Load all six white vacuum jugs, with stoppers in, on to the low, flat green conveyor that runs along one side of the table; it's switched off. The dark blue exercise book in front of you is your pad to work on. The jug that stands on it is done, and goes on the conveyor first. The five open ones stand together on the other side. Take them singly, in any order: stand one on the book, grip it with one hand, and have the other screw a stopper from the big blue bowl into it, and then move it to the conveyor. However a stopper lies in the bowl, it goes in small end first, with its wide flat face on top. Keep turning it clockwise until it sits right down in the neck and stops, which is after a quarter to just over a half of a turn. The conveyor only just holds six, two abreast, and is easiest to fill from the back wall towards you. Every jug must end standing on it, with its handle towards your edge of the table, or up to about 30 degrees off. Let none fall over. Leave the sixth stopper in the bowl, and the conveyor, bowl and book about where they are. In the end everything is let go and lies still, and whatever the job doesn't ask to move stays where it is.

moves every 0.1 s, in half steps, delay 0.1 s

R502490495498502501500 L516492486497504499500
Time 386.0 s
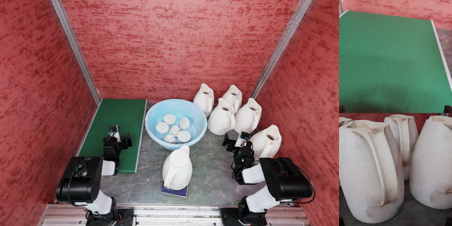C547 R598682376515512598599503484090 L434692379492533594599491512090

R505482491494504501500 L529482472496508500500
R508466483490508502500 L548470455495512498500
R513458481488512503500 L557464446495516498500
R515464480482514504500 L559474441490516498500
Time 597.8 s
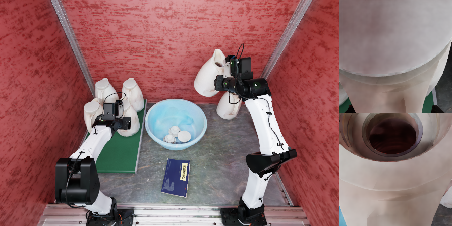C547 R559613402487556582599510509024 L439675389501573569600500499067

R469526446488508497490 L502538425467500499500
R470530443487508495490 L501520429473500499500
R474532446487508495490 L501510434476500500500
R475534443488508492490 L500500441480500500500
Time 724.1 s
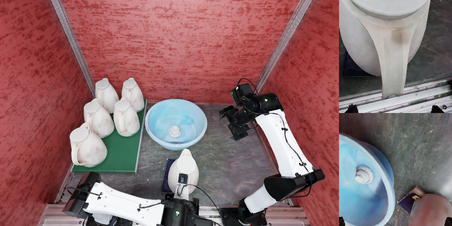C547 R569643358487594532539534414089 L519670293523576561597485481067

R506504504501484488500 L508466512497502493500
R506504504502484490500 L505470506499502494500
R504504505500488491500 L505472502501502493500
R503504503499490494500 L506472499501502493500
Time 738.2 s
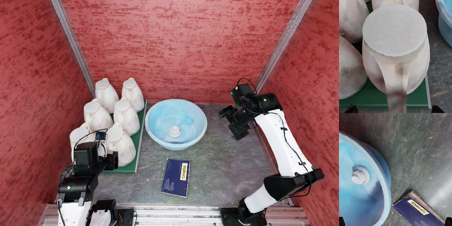C547 R570643359490594532546533418089 L438656332499564577600502500067

L503482462468502497500
L503498453471502498500
L506522440472502497500
L508530439475502498500
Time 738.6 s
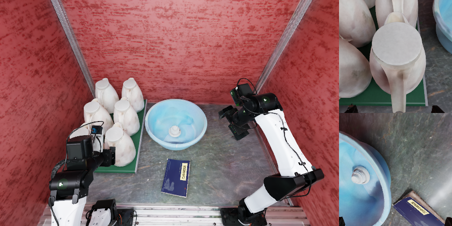C547 R569643359490594532546533418089 L437647331498565576600502501067

L508534444477502497500
L506532449477502497500
L507532456479502496500
L505532463479502496500
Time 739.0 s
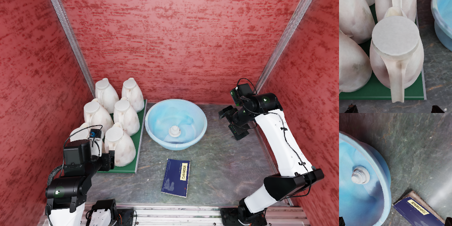C547 R569643359490594532546533418089 L437647327498565576600502501067

L507532466479502496500
L506532469477502497500
L506532469477502497500
L507532471477502497500
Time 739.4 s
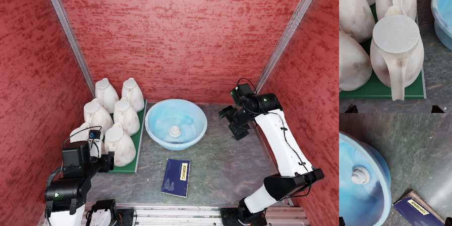C547 R569643359490594532546533418089 L437647326498566576600502501067

L506530473479502498500
L505528478482502499500
L503522483487500499500
L501514488491500500500
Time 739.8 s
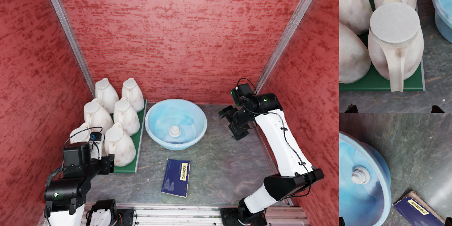C547 R569643359490594532546533418089 L438650324500570571600501500067

L499508494
L497504497
hold
hold
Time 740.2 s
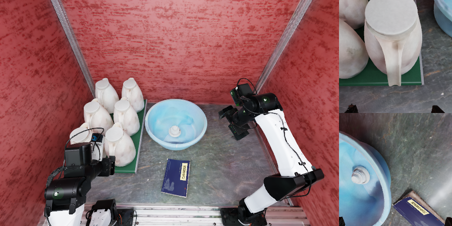C547 R569643359490594532546533418089 L439651323500572569600501499067

hold
hold
hold
hold
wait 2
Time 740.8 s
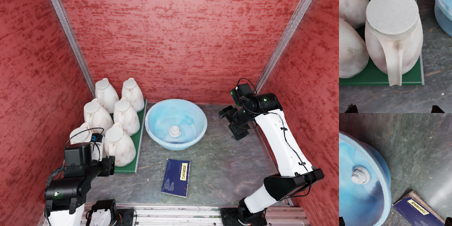C547 R569643359490594532546533418089 L438651323500572569600501500067

hold
hold
hold
hold
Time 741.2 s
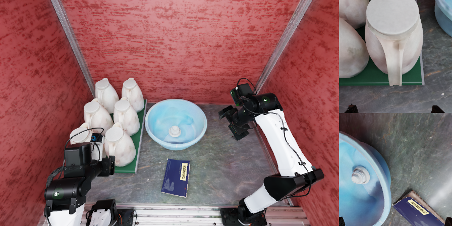C547 R569643359490594532546533418089 L438651323500572569600501500067

hold
hold
hold
hold
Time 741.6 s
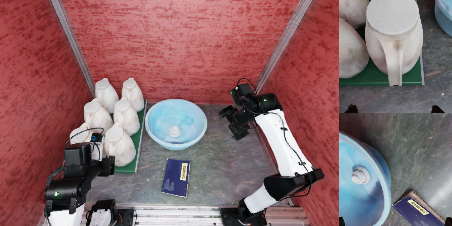C547 R569643359490594532546533418089 L438651323500572569600501500067

done
